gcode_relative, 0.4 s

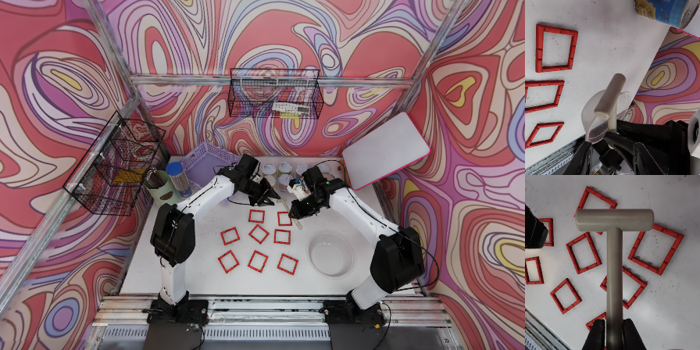R 306 -106 148, 10 45 -89, 41 -83 -37, 12. L 353 -34 178, -2 -76 -65, 33 -62 71, 33. Camera -101 17 896, 63 0 -78, 0 -100 1

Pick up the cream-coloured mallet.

T1 G91 G1 X-0.2 Y-0.2 Z0.0 A0.2 B0.0 C-0.2 S0.0
T2 G91 G1 X0.2 Y-1.1 Z-0.2 A-0.4 B-0.1 C0.0 S33.7
